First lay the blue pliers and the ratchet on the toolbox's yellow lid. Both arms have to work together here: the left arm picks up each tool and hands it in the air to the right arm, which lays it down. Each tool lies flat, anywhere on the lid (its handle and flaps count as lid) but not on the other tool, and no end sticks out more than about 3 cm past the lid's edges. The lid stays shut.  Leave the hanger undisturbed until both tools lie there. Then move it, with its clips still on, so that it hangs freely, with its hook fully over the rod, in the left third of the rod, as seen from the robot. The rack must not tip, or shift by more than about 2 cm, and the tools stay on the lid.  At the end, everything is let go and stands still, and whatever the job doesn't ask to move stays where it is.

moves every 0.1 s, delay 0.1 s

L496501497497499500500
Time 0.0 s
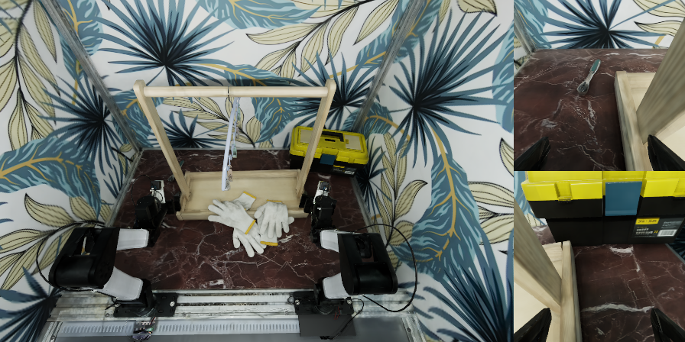C551 R565694376518539590598500481091 L409700377496538593600500505091

L492502495494499499500
L483504488487497499490
L476502484483497498490
L474502482479497498488
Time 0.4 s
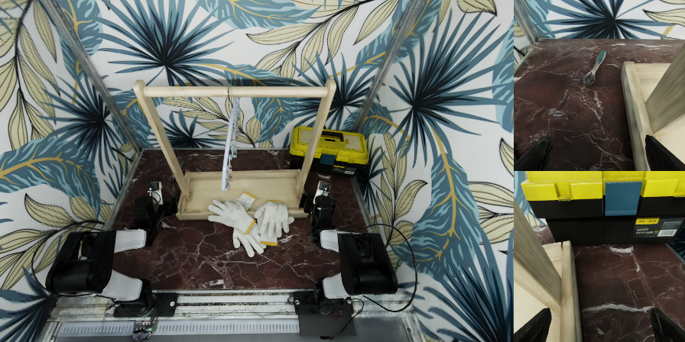C551 R565694376518539590598500481091 L402701373491548587599500510080

L474507480475498497493
L477514476472498497490
L478517472470499496493
L478516470470499496490
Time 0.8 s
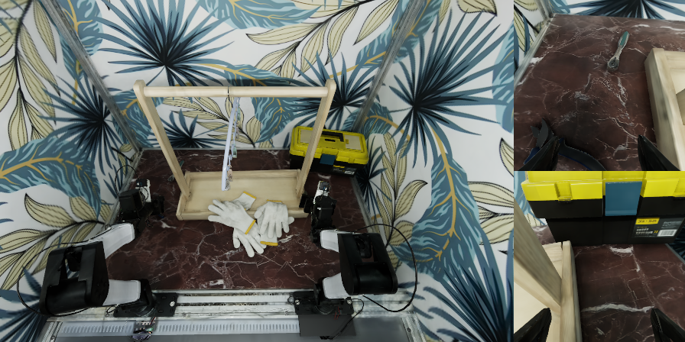C551 R565694376518539590598500481091 L392702368488567573599500516067

L477513469471499496493
L478513469471499495489
L480516469471499495493
L489515474477501495500
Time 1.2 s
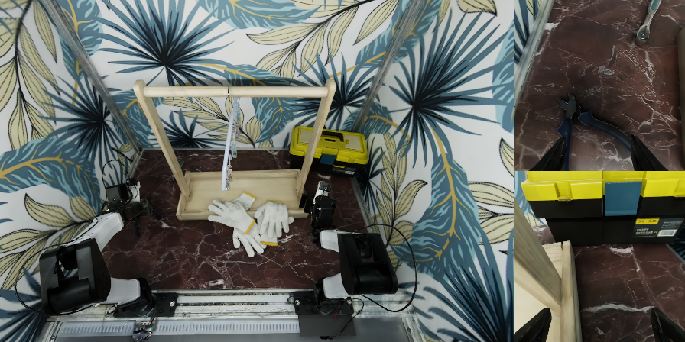C551 R565694376518539590598500481091 L383704361488583554598501521056

L491512476480501495493
L492509479482501496493
L489505482483500496500
L491503485486500497500
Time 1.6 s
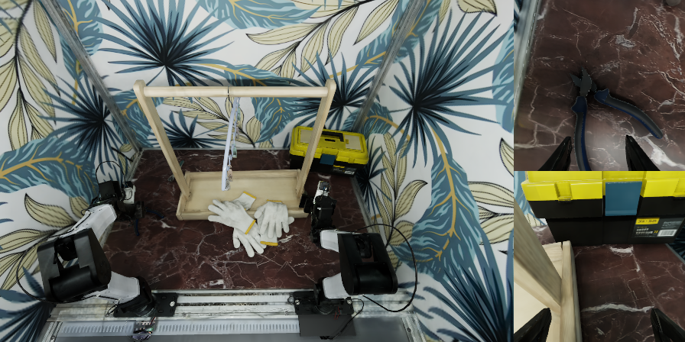C551 R565694376518539590598500481091 L379706356490591540598501522050

L493503486488500497495
L494503487489501498495
L493503488490500498500
L493502490491500498500
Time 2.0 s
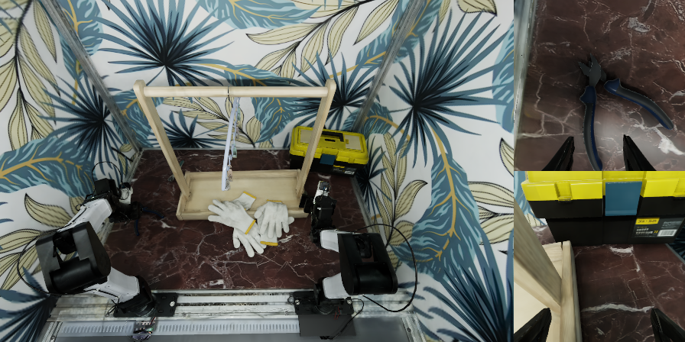C551 R565694376518539590598500481091 L377707354492594533597500522045

L494501491492500499500
L495501492492500499500
L495500492493500499500
L495500493494500499500
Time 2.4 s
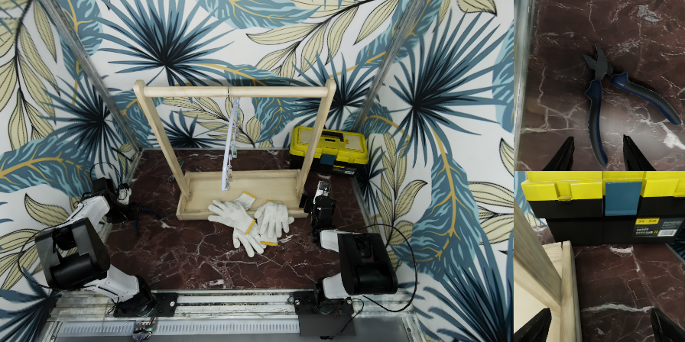C551 R565694376518539590598500481091 L376708352493596527597500523045

L497499494495501499500
L498499496496501500500
L499499497497501500500
L499499497
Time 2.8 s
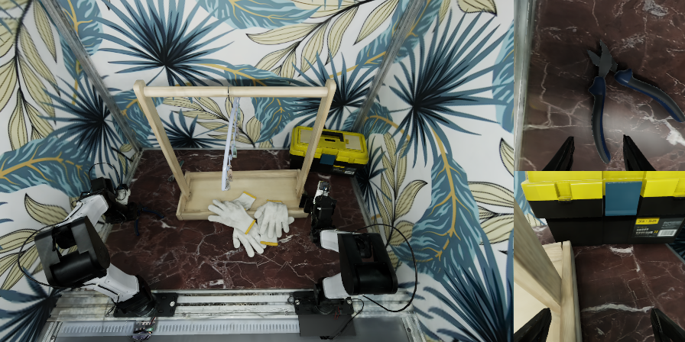C551 R565694376518539590598500481091 L375708351494596525597500523045

L499499497
L499499498
hold
hold
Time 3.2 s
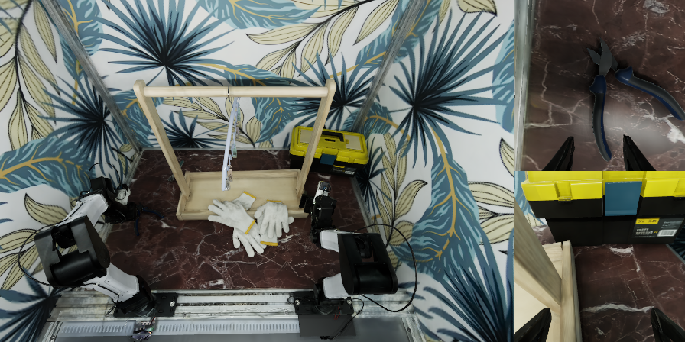C551 R565694376518539590598500481091 L375707351494597524597501522045

hold
hold
hold
hold
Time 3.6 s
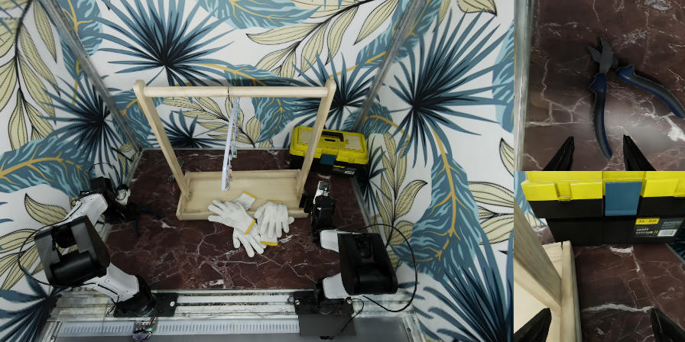C551 R565694376518539590598500481091 L375708350494597523597501522045

L500502501
L500504501
L500510500
L500515500
L500519499
L501522497
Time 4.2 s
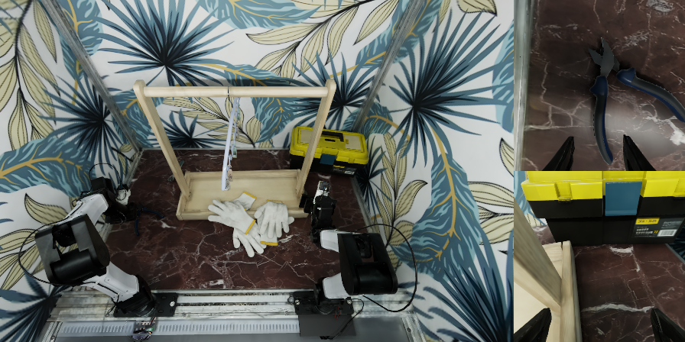C551 R565694376518539590598500481091 L375711351494597523597501522045

L501517498
L501515498
L501513499
L502515497
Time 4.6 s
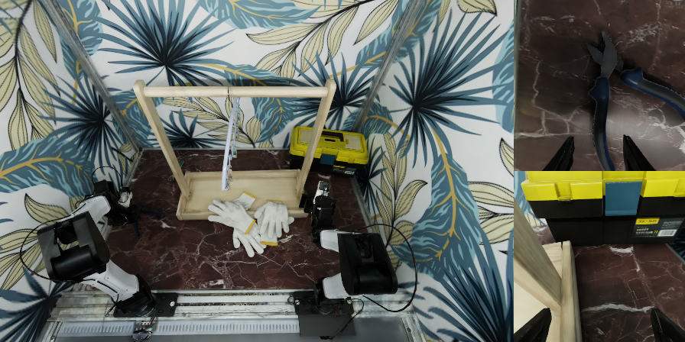C551 R565694376518539590598500481091 L375714351494597524597501522045

L502514497
L502513497
L502513497
L502512497
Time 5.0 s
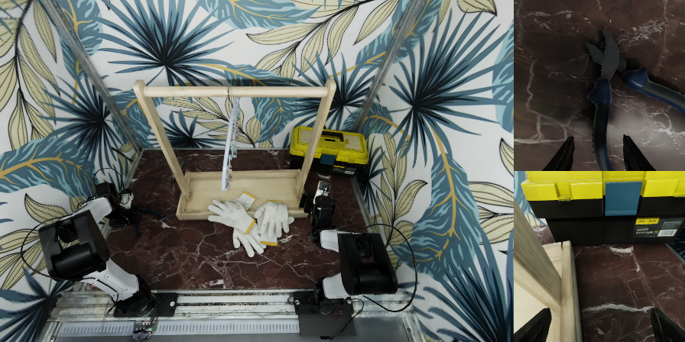C551 R565694376518539590598500481091 L375717351494597524597501523045

L502511496
L502510497
L502508496
L502507496
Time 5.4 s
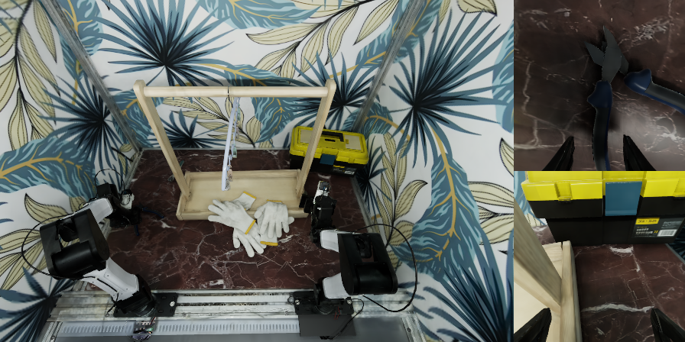C551 R565694376518539590598500481091 L375718351494597524597501523045

L503507495
L503507495
L503507495
L502505496
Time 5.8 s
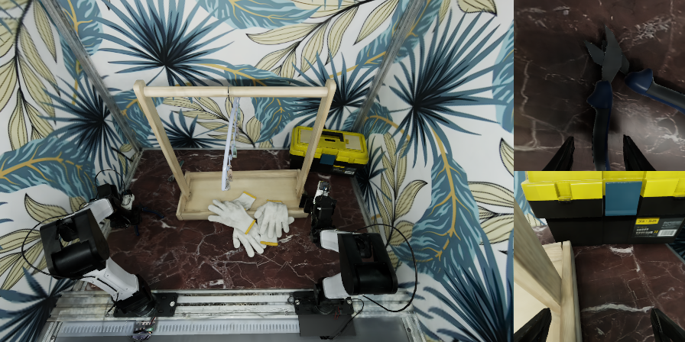C551 R565694376518539590598500481091 L375719350494597523597501522045

L501502498500499500460
L500501500500499500460
L500500500500499500476
L500500499500499500486
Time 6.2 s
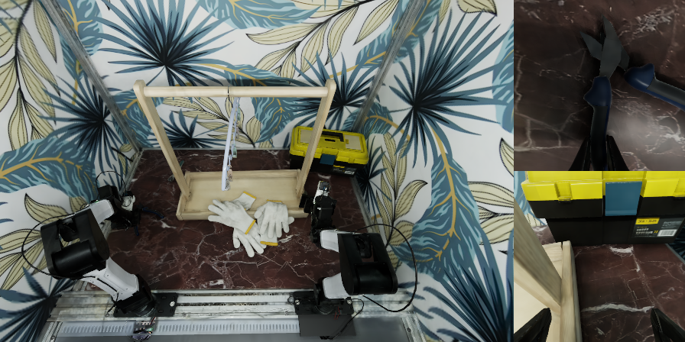C551 R565694376518539590598500481091 L375719350494597524597500522015

L500500499500499500486
L500500499500500500486
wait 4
R493499494499498500500 L500491499
R486497488499495500500 L500482499
R476495479498492499500 L506470496
R468492474498489499500 L511457495
R464494471496487499500 L515447497502502501490
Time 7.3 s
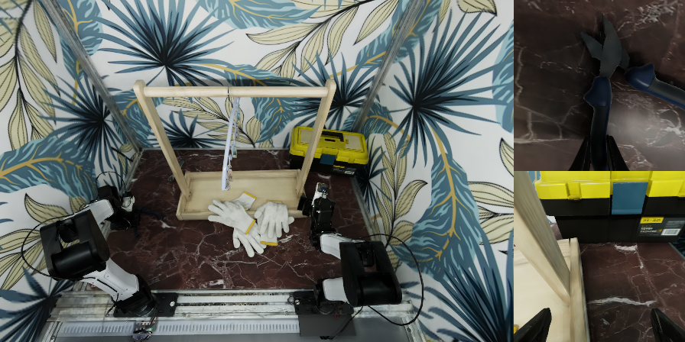C551 R559692371512539592599500487091 L376717346494598519597501523015

R476500478496491499500 L511453504504501501490
R476504477494491498500 L520464500504503500490
R474507474493490497500 L530474492503503499490
R467503469493488497500 L539477485503504499490
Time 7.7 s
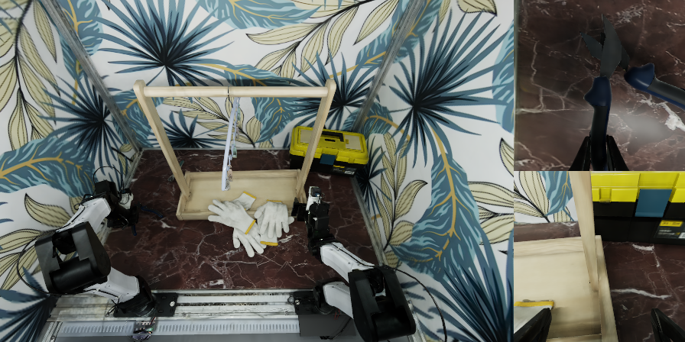C551 R550689364501540592600500499091 L381707345493598521598502521015

R478502477495492497500 L531481488503503499490
R480504477494493497500 L530483488502502499490
R479508474492493496500 L531484488502501499490
R472504469493491496500 L538484483502502499490
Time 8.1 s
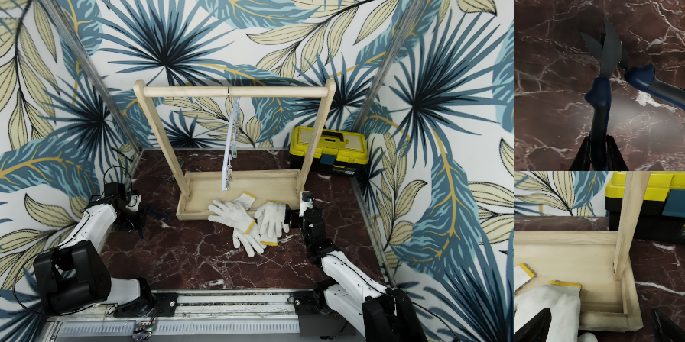C551 R539687355488542590599499514091 L393704339494598521599502516015

R482503476495494497500 L530484488503502499490
R484503477494496497500 L529484488503501499490
R481503476494495497500 L531486487502500499490
R473498472495492497500 L537485482502501499490
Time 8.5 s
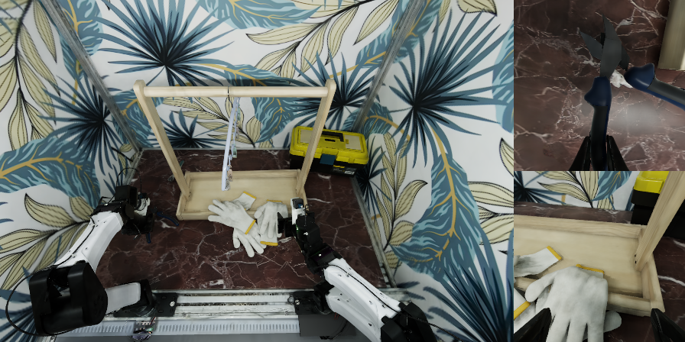C551 R531688347480546587597497524091 L401702335495597522599503512015

R482493481497496499500 L529486487
R484490483498497499492 L527486486502499499490
R481490481498496499492 L530487485502499499490
R474488475498493499500 L537486481502501500490
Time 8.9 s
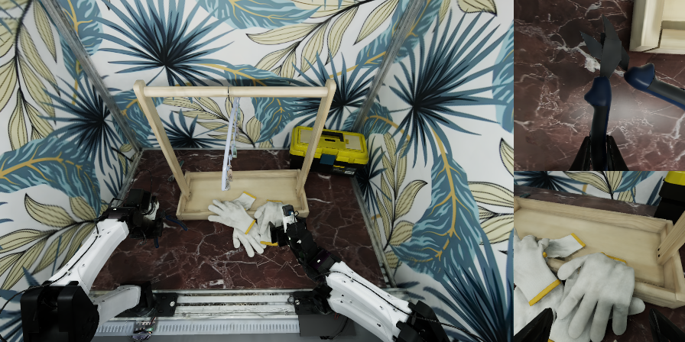C551 R523687339472549582594496535083 L412699330496597522600503508015

R482488483499496500500 L527487485
R484488484499498499491 L525487485502498499490
R481489482498497499491 L526487484502497499490
R473486476498494499495 L535484482502499499490
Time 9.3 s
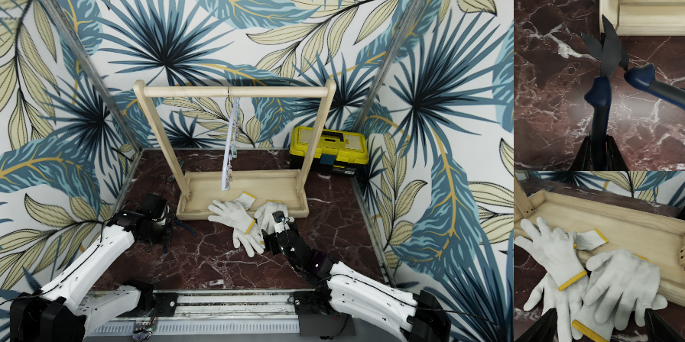C551 R514685331463551578589496545075 L422698325497597522600503503015

R482488484499497500500 L526485487502498499490
R483490484499497499491 L525483489503497499490
R481491482499496499491 L528480490504497499490
R472487477498493499495 L537477488505499498490
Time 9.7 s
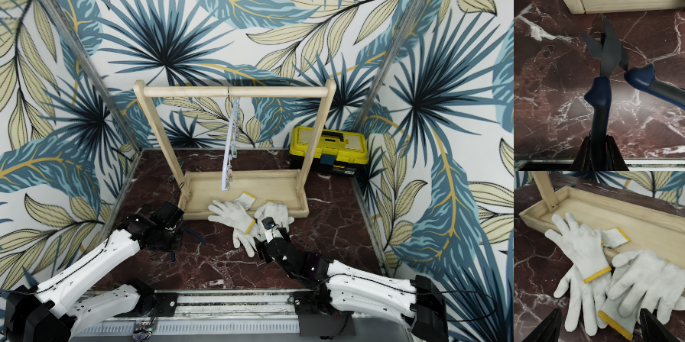C551 R506683324456553572584496554066 L432697318497598521600504499015

R480487484499496500500 L528480493504497498490
R480488485499497500490 L526481492504496498490
R480490483499496499491 L528482491504496499490
R475486480499494500495 L532481489504498499490
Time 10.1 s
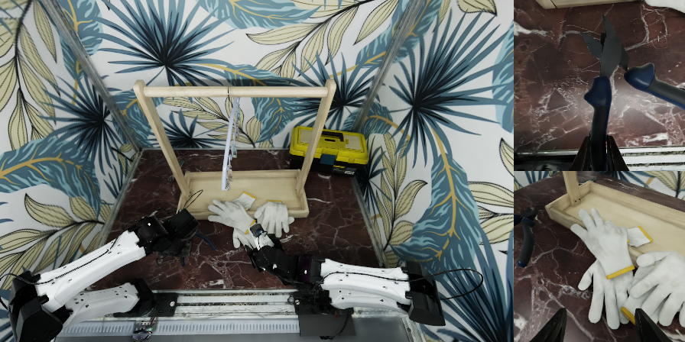C551 R497682316451556566578496562057 L441694313497598522600504496015

R479487484500495500500 L529482492504498498490
R483488488500497500494 L523482495504496497490
R487490490500498500494 L519483496504496498490
R488490492500499500500 L517484497504497498490
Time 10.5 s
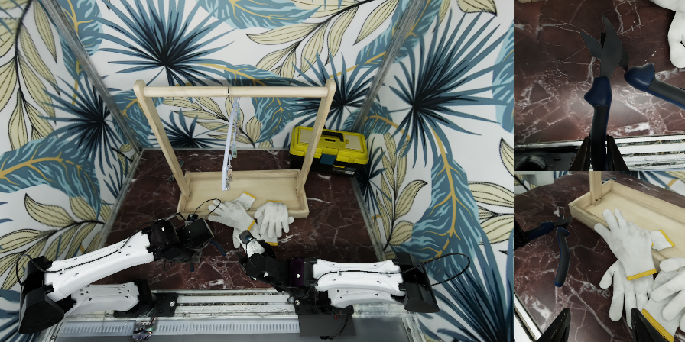C551 R490680310445558561572496569052 L451692309499597522600503494015

R490490493500499501500 L515485498503498498490
R492491495 L512485500503498498490
R493492496501500501500 L511485500503499498490
R493491496501500500500 L511486500504500498490
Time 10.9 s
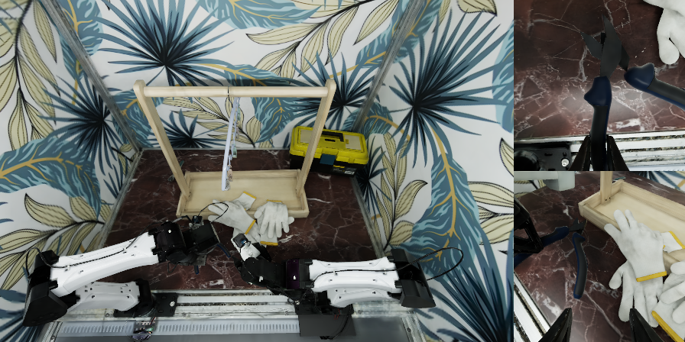C551 R487680307444559558570497571052 L454691308499597522600502495015

R493491497501500501500 L511486499504500499490
R492490497501500501500 L511486500503500499490
R494491498 L509486502503499499490
R496491500 L506487503503499498490
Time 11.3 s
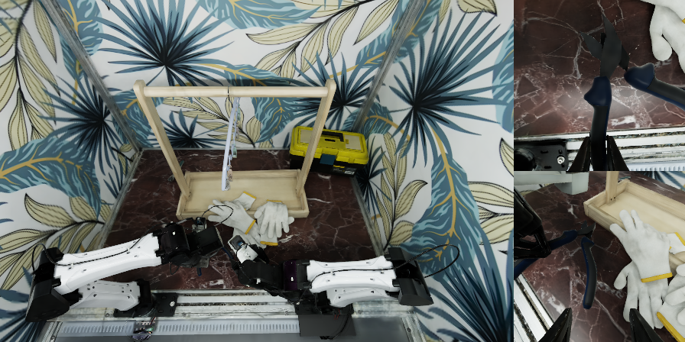C551 R485680306443559557569496572052 L456691307499597522600502495015

R498491501 L503487503503499498490
R499491502 L503488503503500498490
R499491502 L503488503503500498490
R499491502 L503488503503500498490
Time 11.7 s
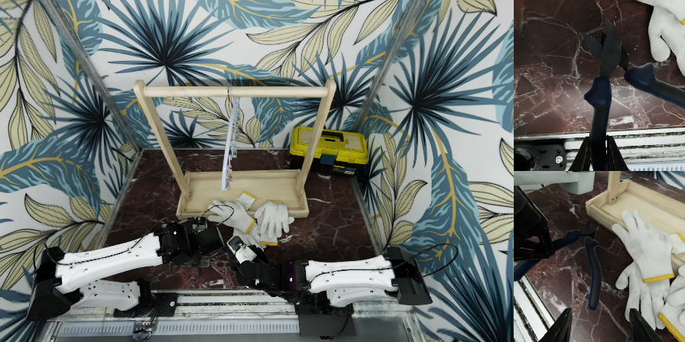C551 R485679306443559557569497572052 L457690307499597523600502495015

R499493502 L503489503503500499490
R500497501 L502492502
L500496501
hold
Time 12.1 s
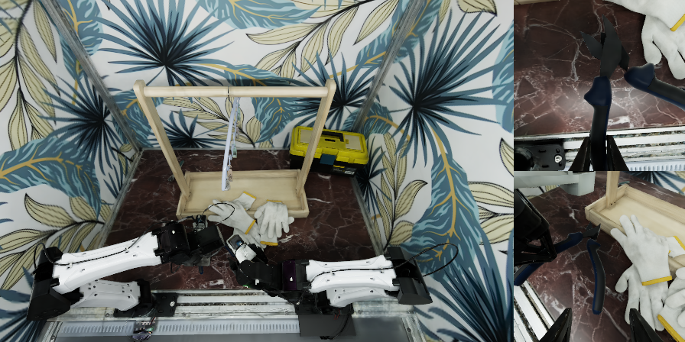C551 R485677306443558559570496571052 L457688308500597525600502495015

hold
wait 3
R498501502
R496503503
R492505507
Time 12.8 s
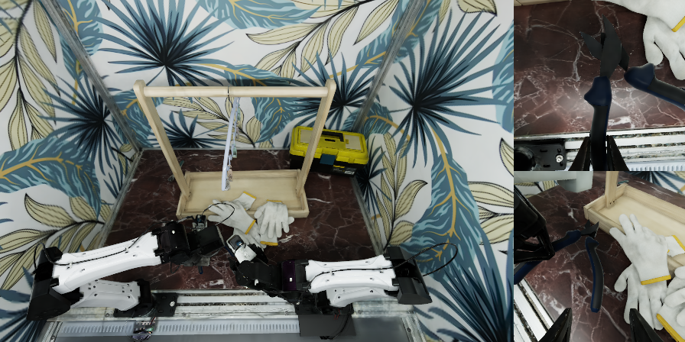C551 R485678306444558559570495571052 L457688308499597525600502495015

R488506509500498501500
R485507512500498502495
R484507511500496502495
R487505506500496502500
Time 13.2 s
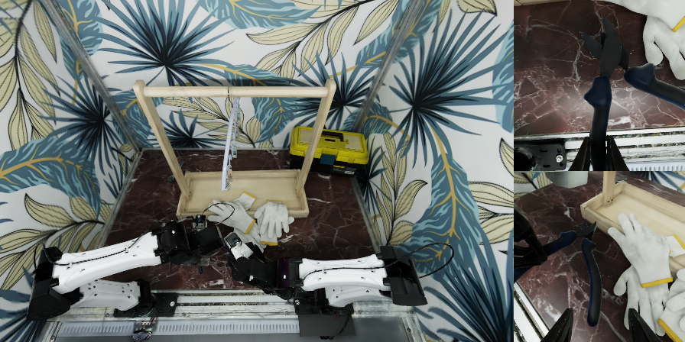C551 R482681310445559560571495570047 L457688308499597525600502495015

R488505504500496502500
R489505504500496502500
R490506505499496501500
R492506505499496501500
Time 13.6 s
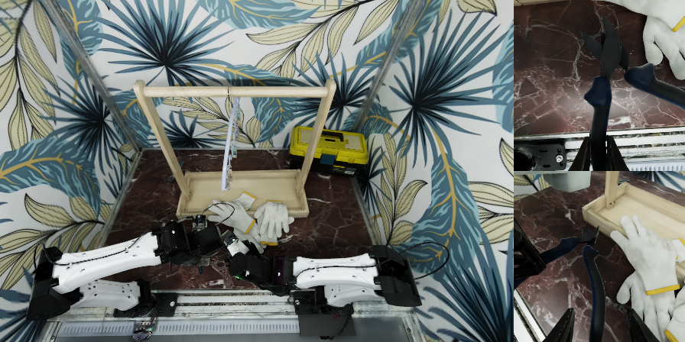C551 R479682312444558559571496571047 L457688308499597525600502495015

R492505504500496501500
R491505503500496501500
R492506503500497500500
R493505503500497500500
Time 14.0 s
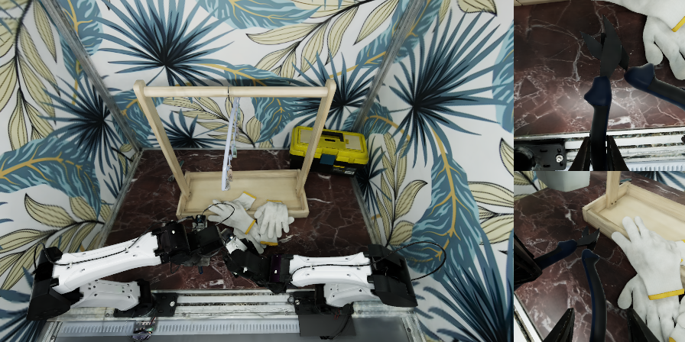C551 R478684313444559558570496571047 L457688308499597525600502495015

R494503502500497501500
R495500502500497502500
R495499501500497502500
R497500501500497501500
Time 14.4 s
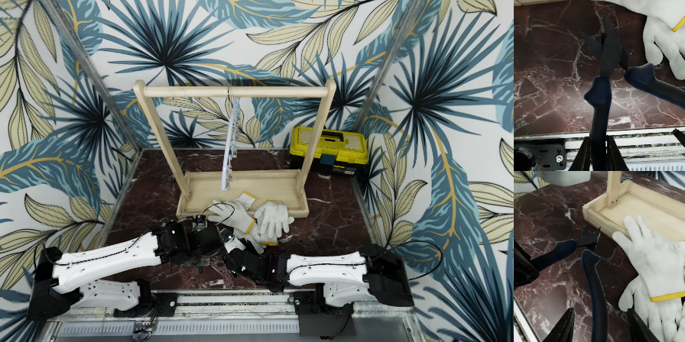C551 R477684313443558558570496571047 L457688308499597525600502495015

R497501500
R497501500
R498501500
R499502499500498500460
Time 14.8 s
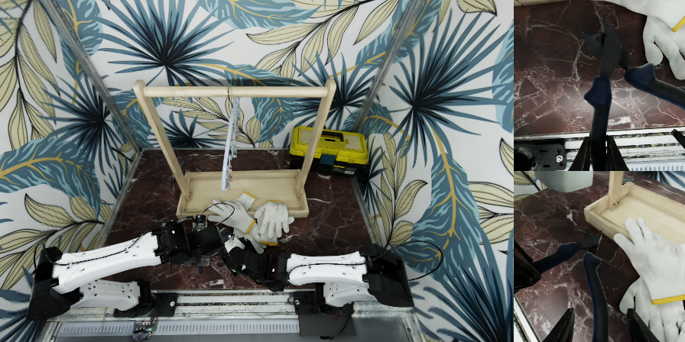C551 R476684314442558557569497573047 L457688308499597525600502495015

R500503499500499500460
R501503499500500499472
R501503499500500499486
R501503499500500499486
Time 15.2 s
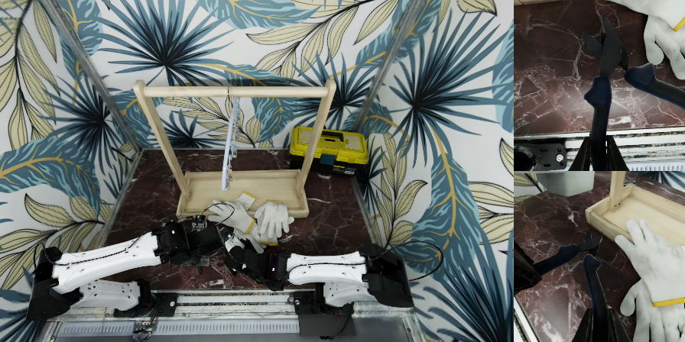C551 R476683314442558557568497573014 L457688307499597525600502496015

R502503500500500499487
R502503500
R502503500
R502503499
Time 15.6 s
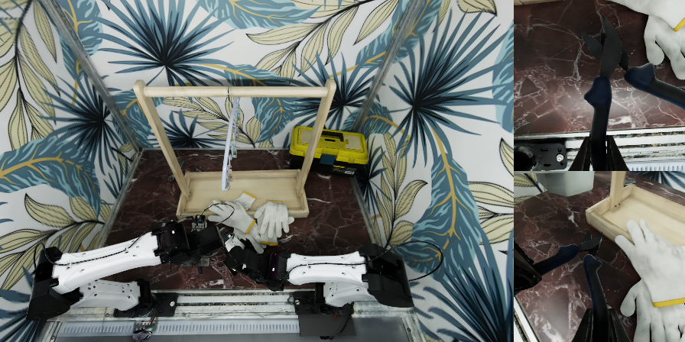C551 R476683314441557557568497573014 L457688307499597525600502496015

R502503499
R502503499
R502503500
R502503500
R502503500
R502503500
R502503500
R502503500
R502502500
R502502500
R502502500
R502502500
R502502500
R502502499
R502502499
R502502499
R502502500
R501502500
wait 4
L500500500500500500536
L500500500500500500536
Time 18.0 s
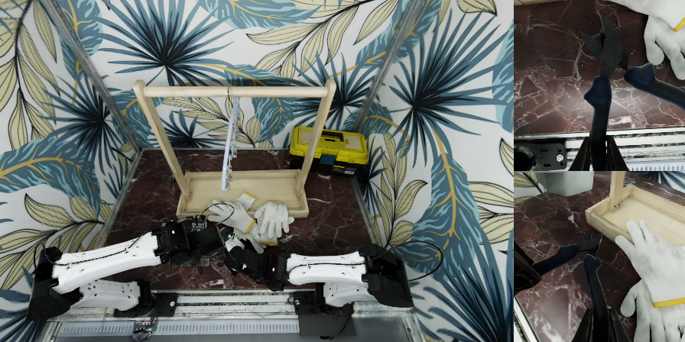C551 R476684314442558557568496573014 L457688308499597525600502495022

L499500499500500500527
R489482503501501509490 L497501499
R483472504502501514490 L497501499
R482472504502501514490 L497501499
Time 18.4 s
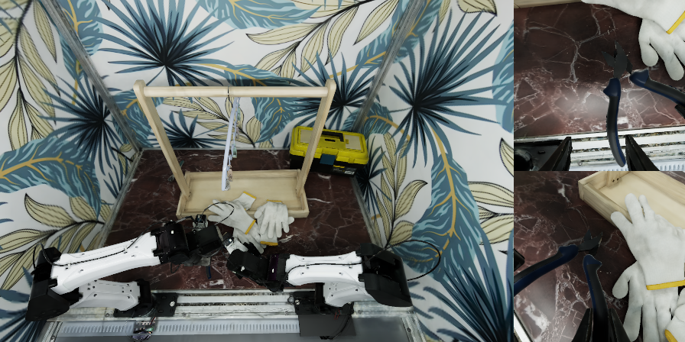C551 R480691313449565556567490573014 L458687308501597526600500495049

R483473504502501513490 L497501499
R486476503501501511490 L497498498
R490481502501501509490 L497494497
R496489500500501506490 L497486495
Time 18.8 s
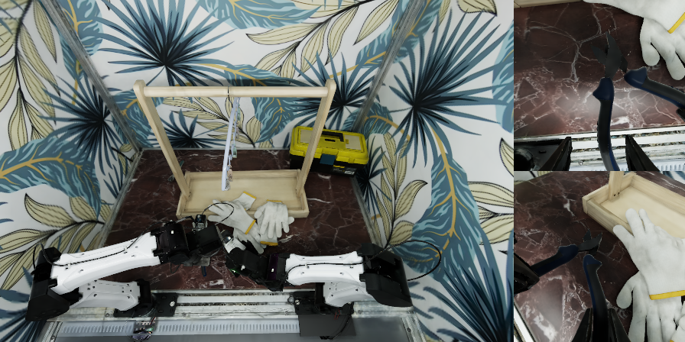C551 R477686314443560557568495573014 L457687308500597525600501495049

R500496499 L497480493
R505501496 L496482493
R508503493 L494487494
R521503491500502498490 L486490500
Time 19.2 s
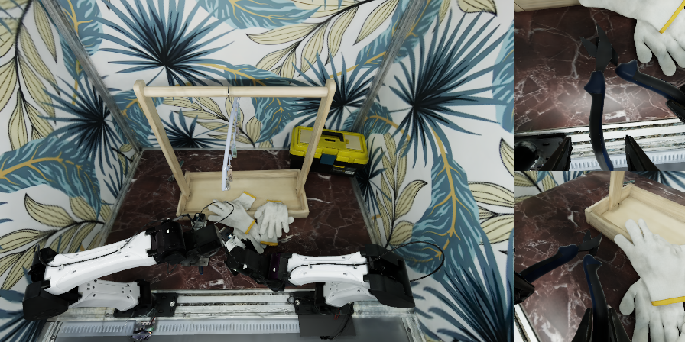C551 R476682313441557557568498573014 L458682306502597526600500494049

R535505491500503497490 L480490505501499501500
R549508500500506494490 L476494511502500500500
R554511509499509492490 L473499515503501500500
R557516513498510489490 L459508519503501508500
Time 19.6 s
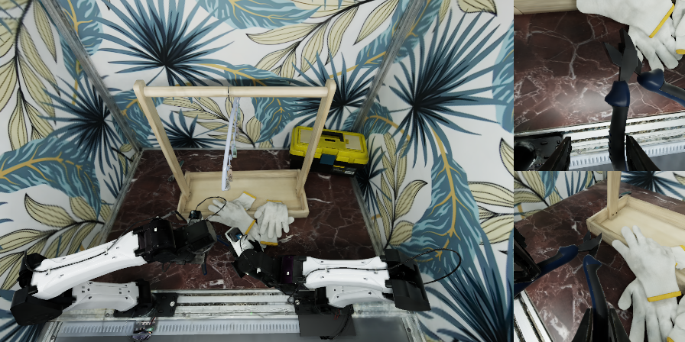C551 R484673313437548561571506570014 L461676309519594528598482492051

R549525509498507486490 L451516514502499517500
R554533507497506481490 L436523512502499524500
R547541503497504478490 L429526505501497530500
R541543501497503477490 L425527502500495533500
